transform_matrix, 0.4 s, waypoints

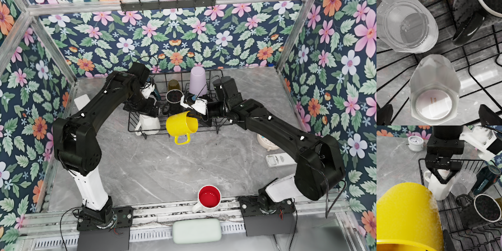R 303 -32 230, 31 80 -51, 95 -23 22, 7. L 377 138 158, 21 -11 -97, -38 -92 2, 94. Camera -162 -8 885, 53 -3 -85, -8 -100 -2
right matrix: -0.060 0.948 0.311 0.303 0.555 -0.227 0.800 -0.032 0.830 0.221 -0.513 0.230; gripper: 0.007
left matrix: 0.900 -0.380 0.213 0.377 -0.364 -0.925 -0.113 0.138 0.240 0.024 -0.971 0.158; gripper: 0.094

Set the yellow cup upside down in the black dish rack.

right matrix: -0.612 0.733 0.297 0.261 0.179 -0.237 0.955 -0.082 0.771 0.637 0.014 0.324; gripper: 0.000
left matrix: 0.872 -0.210 0.442 0.405 0.091 -0.817 -0.569 0.059 0.481 0.537 -0.694 0.229; gripper: 0.095
